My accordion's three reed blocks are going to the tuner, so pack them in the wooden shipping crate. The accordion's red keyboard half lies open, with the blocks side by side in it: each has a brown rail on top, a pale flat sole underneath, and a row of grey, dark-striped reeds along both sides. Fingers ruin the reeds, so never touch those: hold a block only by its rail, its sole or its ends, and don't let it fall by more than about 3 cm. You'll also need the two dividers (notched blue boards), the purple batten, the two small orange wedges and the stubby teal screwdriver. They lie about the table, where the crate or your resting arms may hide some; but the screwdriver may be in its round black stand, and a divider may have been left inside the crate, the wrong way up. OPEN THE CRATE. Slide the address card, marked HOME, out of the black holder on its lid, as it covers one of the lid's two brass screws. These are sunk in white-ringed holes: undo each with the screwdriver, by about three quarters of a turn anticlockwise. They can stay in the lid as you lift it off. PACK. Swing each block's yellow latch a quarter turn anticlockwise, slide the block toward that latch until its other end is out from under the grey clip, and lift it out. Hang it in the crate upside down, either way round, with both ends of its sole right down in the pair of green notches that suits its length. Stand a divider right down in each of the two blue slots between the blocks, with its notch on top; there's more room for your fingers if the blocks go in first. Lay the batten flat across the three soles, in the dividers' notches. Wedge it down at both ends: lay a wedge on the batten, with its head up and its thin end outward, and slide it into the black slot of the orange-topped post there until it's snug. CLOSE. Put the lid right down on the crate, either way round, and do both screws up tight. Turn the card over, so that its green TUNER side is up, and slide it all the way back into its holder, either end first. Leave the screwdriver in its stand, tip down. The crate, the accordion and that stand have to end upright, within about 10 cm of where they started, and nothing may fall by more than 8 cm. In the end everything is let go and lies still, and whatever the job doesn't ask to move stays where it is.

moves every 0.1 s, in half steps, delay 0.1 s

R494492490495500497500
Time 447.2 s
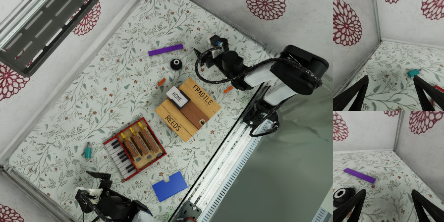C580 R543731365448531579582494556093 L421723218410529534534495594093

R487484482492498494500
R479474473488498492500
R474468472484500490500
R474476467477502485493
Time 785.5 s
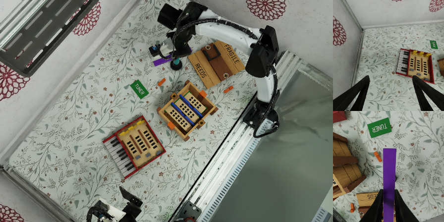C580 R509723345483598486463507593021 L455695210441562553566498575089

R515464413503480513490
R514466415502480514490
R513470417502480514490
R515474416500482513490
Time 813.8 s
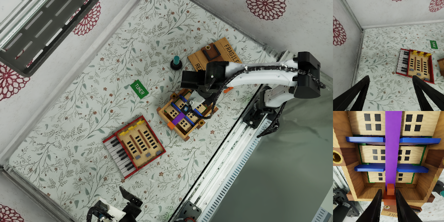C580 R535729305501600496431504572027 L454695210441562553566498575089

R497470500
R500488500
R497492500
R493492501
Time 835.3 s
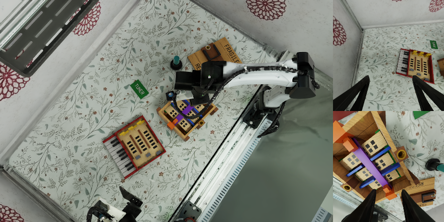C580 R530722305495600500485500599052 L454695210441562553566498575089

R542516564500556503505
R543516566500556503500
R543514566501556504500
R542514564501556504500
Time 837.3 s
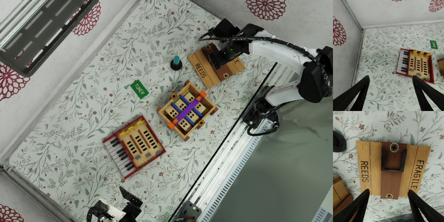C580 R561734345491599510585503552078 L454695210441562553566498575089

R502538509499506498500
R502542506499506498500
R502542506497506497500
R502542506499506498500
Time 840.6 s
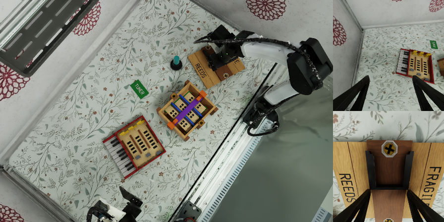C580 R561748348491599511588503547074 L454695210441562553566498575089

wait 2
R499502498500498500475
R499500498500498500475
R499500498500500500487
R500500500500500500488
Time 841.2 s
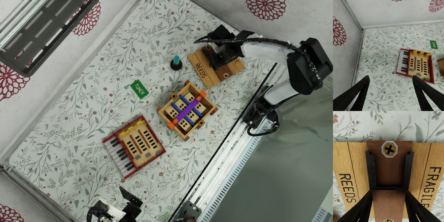C580 R561748348491599511588503547062 L454695210441562553566498575089

R500500500500500500488
R500486500
R500472500
R499442498
R497410500
R493376498
R488356495507498505490
R485354476504496505490
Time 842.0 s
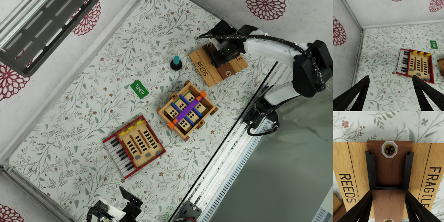C580 R561738348493599509588502547062 L454695210441562553566498575089

R485362458
R481380432499494498490
R477392417499496498490
R476414410499496498490
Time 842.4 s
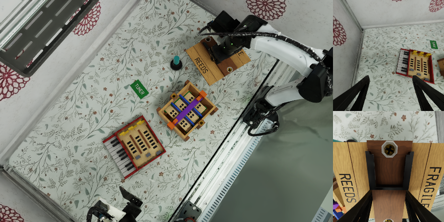C580 R556720343491599510585502552062 L454695210441562553566498575089

R475430413500500500490
R483446428501504502490
R480456430503504503490
R475462431505504506490
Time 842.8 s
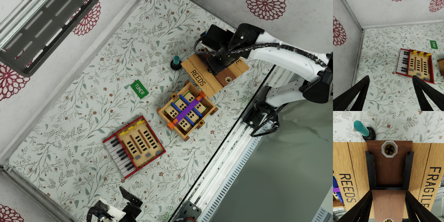C580 R551714329494600507582501558062 L454695210441562553566498575089

R471462435507502508490
R467466434506502510490
R464468433506504510490
R466472439505504509490
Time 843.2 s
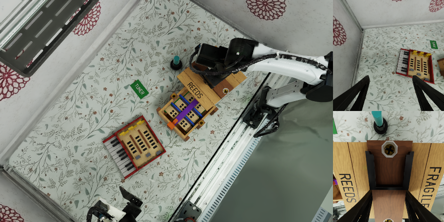C580 R547713317494600507579501562062 L454695210441562553566498575089

R462478438504504507490
R459484437504504507490
R462486440504502507490
R461488436504502507490
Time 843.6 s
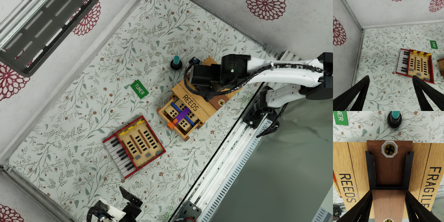C580 R542713305494600507576500565062 L454695210441562553566498575089

R455488436503502510490
R454488440505502512490
R455492444503502513490
R459492456503504513490
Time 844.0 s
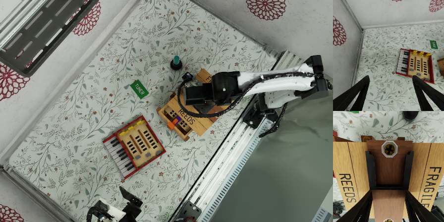C580 R537716294495600507573499569062 L454695210441562553566498575089

R463490463503504513490
R466488469503504513490
R469484474502504511490
R473482481502504511490
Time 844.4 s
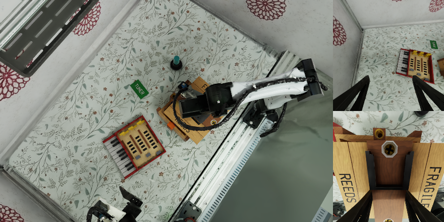C580 R534718287494600507572499570062 L454695210441562553566498575089

R477484488503504510490
R481488493503504510490
R482490494503504510490
R483494496503504510490
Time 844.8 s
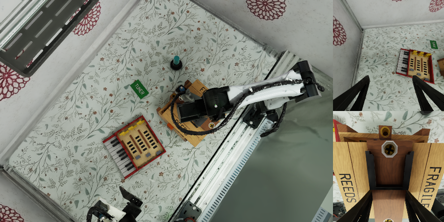C580 R532720285493600507572500570062 L454695210441562553566498575089

R486498496502504509490
R490500498504504507490
R494498500504504505490
R494494500504504505490
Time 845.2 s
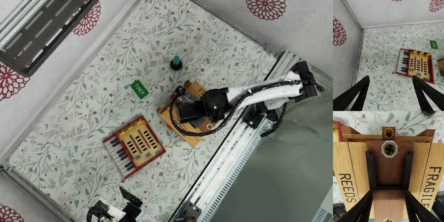C580 R531721284492599507572502570062 L454695210441562553566498575089

R496490501504504505490
R496488501504504505490
R496488501504502505490
R496488501502502506490
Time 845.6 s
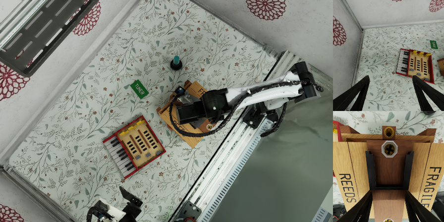C580 R531721284492599507572501569062 L454695210441562553566498575089

R497488503
R497490503
R497490500
R497490500
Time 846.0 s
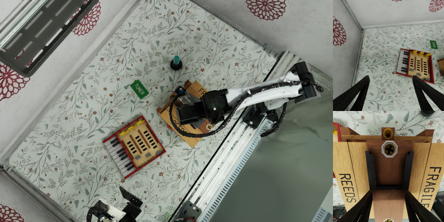C580 R531721284491599508573501569062 L454695210441562553566498575089

R497490500
R497492500
R497492500
R499496498
hold
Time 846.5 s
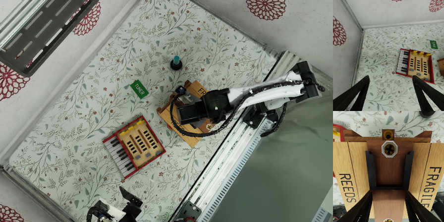C580 R531720284490599508573502569062 L454695210441562553566498575089

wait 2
R492498507
R483496514
R476496521
R473500523
R480508520
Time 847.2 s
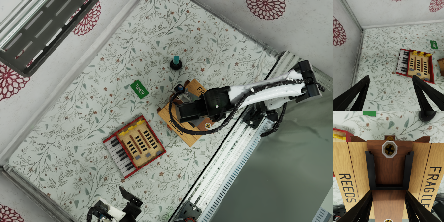C580 R528718286486599508573505568062 L454695210441562553566498575089

R485520516502498493490
R488522513500498494490
R486522515
R486526512
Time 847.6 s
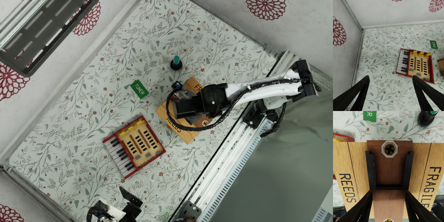C580 R526718288487599508573504568062 L454695210441562553566498575089

R491532508
R493534504500496494490
R498532504499498493490
R501532504501498492490
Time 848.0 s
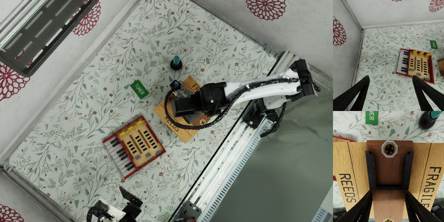C580 R524719288485598508573506568062 L454695210441562553566498575089

R504532505499498490490
R507532505499498490490
R507530505501498489490
R507530505499498490490
R505524503501500492490
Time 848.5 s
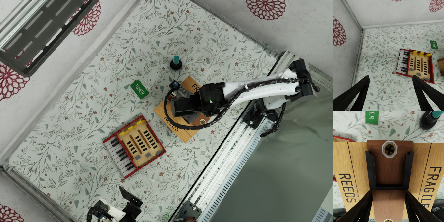C580 R524720289486599508573505569062 L454695210441562553566498575089

R504516502
R502504499
hold
hold
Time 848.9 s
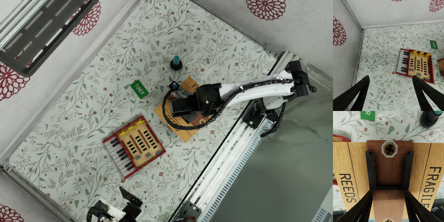C580 R525722289488599509573503569062 L454695210441562553566498575089

R502502499
R502504499
R502506499
R502508499
R500508500
R500508500
R499506498
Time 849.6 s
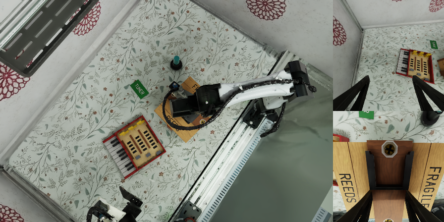C580 R525724289489599509573502569062 L454695210441562553566498575089

R499506498
R499506498
R499508498
R499508498
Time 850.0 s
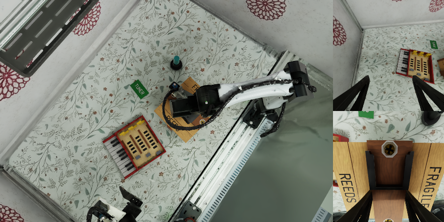C580 R525725289489599509573502569062 L454695210441562553566498575089

R499508498
R499506498
R499506498
hold
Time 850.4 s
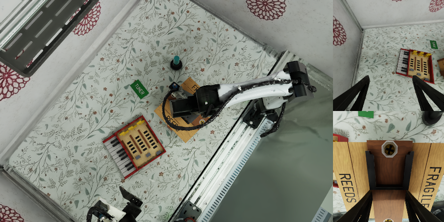C580 R525725289488599509573503569062 L454695210441562553566498575089

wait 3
R500508500
R500512500
R500512500
R499506498
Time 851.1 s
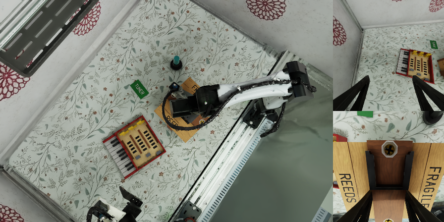C580 R525726289488599508573503569062 L454695210441562553566498575089

R500504500500498500519
R500504500500498500519
R502504499499498498514
R506506500
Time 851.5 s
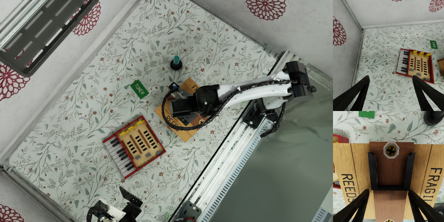C580 R524726289487599508572504569079 L454695210441562553566498575089

R507506499
R506504500
R507482499
R507462499
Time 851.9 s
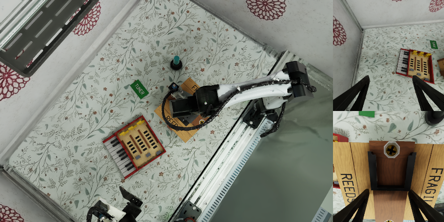C580 R524727289488599508572504569079 L454695210441562553566498575089

R501442520500488497495
R493426541500474497495
R492436565500460494491
R494450576501448492494
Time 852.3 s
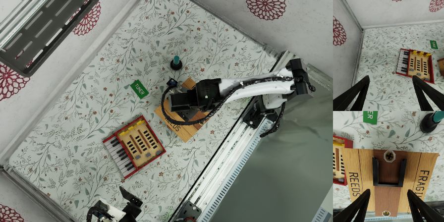C580 R523720294487599507568503573074 L454695210441562553566498575089

R495470578500440487491
R494482576500434487494
R490490574500432487491
R489494573498430489494
